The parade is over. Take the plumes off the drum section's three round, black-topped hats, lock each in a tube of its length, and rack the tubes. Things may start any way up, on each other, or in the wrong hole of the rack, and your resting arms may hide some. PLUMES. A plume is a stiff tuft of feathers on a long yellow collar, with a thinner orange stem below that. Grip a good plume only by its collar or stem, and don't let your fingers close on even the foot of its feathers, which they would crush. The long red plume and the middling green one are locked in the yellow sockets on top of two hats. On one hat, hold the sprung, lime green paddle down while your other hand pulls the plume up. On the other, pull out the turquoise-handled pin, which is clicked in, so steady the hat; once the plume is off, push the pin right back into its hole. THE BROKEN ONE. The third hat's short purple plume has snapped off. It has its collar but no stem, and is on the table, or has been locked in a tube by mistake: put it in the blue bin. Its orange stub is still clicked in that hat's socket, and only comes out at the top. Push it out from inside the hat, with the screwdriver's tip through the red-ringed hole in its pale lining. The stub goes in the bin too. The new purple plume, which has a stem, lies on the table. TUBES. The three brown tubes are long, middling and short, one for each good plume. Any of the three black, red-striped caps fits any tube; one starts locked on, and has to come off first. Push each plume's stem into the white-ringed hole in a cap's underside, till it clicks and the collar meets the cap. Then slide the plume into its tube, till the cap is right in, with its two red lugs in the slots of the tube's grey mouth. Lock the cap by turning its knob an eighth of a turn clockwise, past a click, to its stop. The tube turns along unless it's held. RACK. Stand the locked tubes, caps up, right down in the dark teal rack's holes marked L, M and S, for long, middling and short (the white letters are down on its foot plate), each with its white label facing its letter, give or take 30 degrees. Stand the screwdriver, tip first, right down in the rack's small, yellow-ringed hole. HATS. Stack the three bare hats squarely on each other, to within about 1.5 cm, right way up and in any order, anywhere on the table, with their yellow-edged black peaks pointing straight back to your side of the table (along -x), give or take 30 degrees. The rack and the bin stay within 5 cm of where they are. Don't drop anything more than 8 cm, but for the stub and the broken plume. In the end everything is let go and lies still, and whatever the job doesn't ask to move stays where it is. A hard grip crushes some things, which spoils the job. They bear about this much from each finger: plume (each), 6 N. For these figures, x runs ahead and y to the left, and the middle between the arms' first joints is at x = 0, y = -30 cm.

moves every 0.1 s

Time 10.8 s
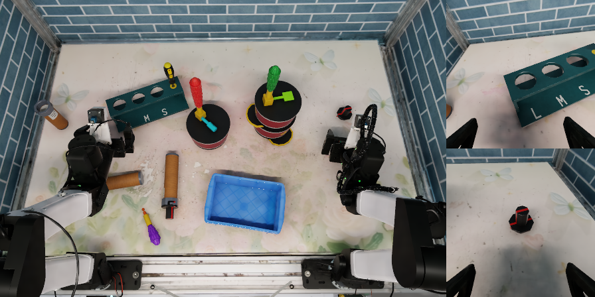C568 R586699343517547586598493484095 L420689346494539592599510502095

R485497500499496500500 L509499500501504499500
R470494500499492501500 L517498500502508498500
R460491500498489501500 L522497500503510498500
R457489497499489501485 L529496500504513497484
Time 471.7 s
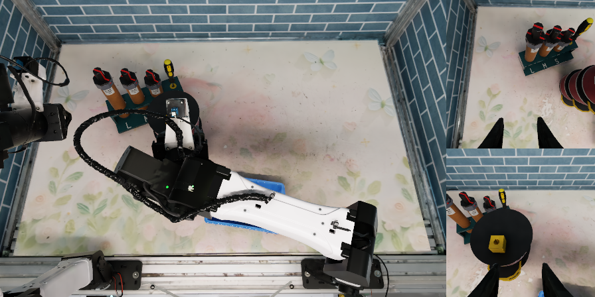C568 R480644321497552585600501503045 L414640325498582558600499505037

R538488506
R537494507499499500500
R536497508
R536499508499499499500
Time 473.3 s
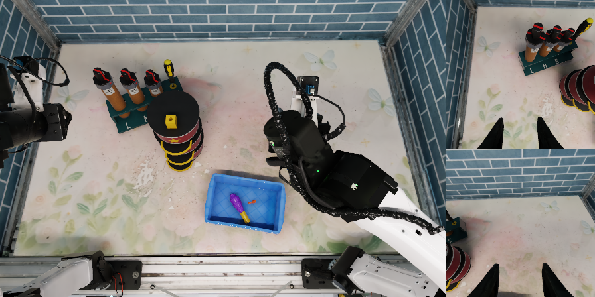C568 R533637327503551586600499497045 L414640325498582558600499505037

R511504502501495501500
R510500502502496501500
R505499502502496502500
R502500503502496501500
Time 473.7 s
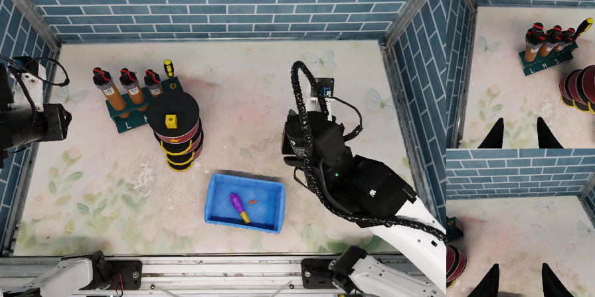C568 R539637326502551586600500498045 L414640325498582558600499505037

R502502503501497501500
R503502503501497501500
R503501503502497501500
R502501503502497501500
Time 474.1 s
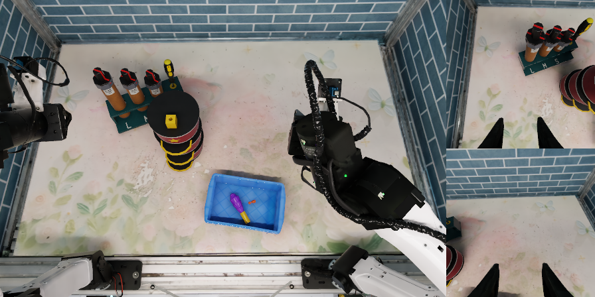C568 R542637326501551586600500498045 L414640325498582558600499505037

R499501504502497501500
R496500504502497501500
R494501504501497501500
R494501504501497501500
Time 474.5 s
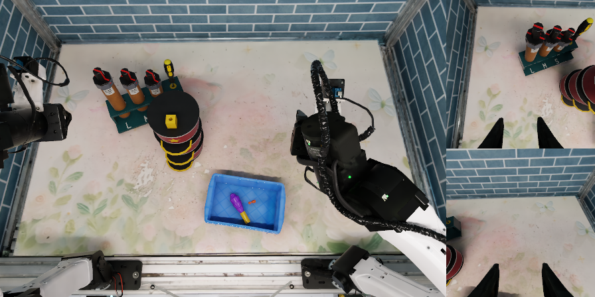C568 R542637326500551586600500499045 L414640325498582558600499505037

R495501504
R495501504
R496501503
R497500502
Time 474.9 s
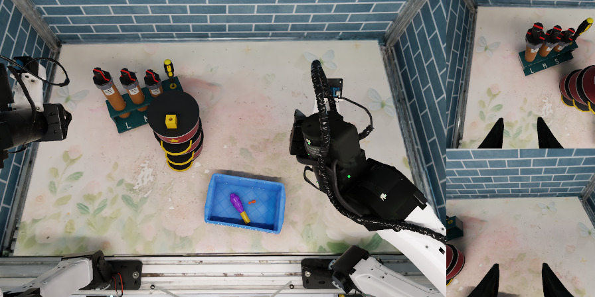C568 R541637327499550586600501501045 L414640325498582558600499505037

R498499502
hold
hold
hold
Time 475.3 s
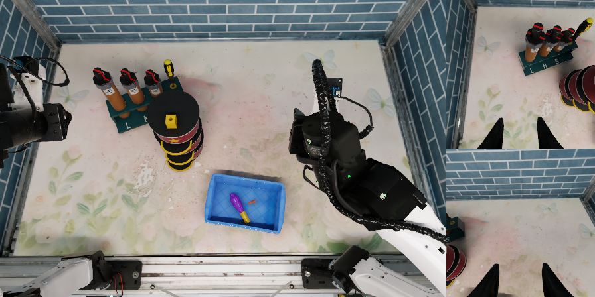C568 R541637327498550587600501502045 L414640325498582558600499505037

hold
hold
hold
hold
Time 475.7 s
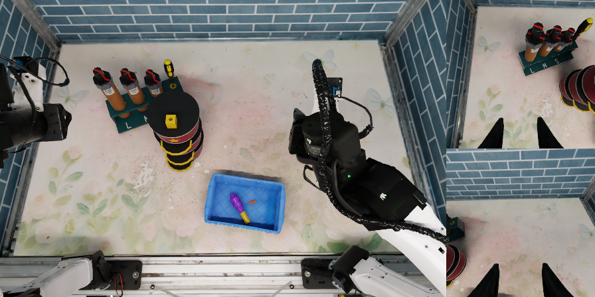C568 R541637327498550587600501502045 L414640325498582558600499505037

hold
hold
hold
hold
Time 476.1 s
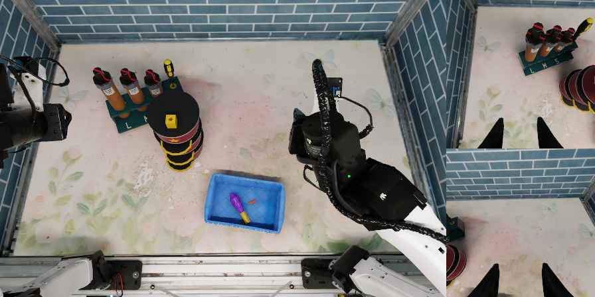C568 R541637327498550587600501502045 L414640325498582558600499505037

hold
hold
hold
hold
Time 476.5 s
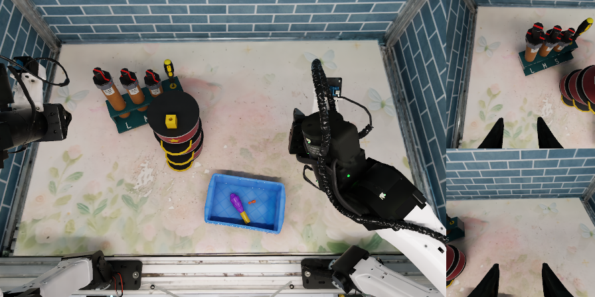C568 R541637327498550587600501502045 L414640325498582558600499505037

done
